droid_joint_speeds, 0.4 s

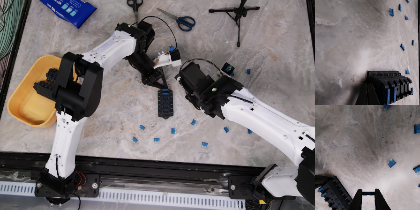R joints 42 90 61 -48 17 78, 267 -125 87, 36 -7 -93, -57 -81 -16, 17. L joints -27 140 108 -66 46 48, 332 -2 19, -41 -59 -69, -81 -12 58, 0. Camera -2 -5 845, 31 3 -95, 1 -100 -3

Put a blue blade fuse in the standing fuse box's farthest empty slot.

[0.57, 0.16, 0.05, 0.15, 0.63, -0.05, 0.97, 0.00, 0.01, 0.02, -0.02, -0.02, 0.01, 1.00]
